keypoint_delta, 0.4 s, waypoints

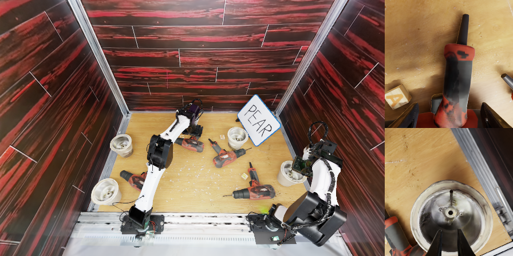R 512 751 346, 13 94 32, 87 4 -49, 19. L 2 832 625, 15 96 25, 95 -8 -29, 72. Camera 897, -1 78 63, 100 1 0

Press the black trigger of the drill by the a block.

R500500500504500498496500502 L503525503505501490499503498
